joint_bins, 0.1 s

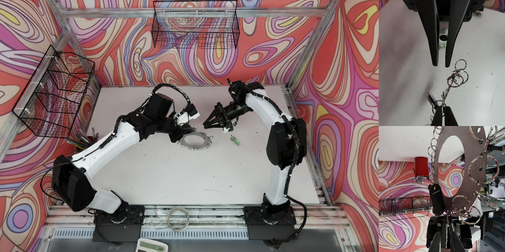R joints 17 111 97 -78 -66 90, 297 -53 236, -29 87 -40, -95 -30 4, 9. L joints -37 81 71 -36 24 23, 269 15 241, 25 -71 -66, -94 -34 1, 2. Camera -184 -1 937, 56 2 -83, 1 -100 -2

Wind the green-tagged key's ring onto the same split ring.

123 129 130 123 134 116 62 128 126 127 128 127 127 0
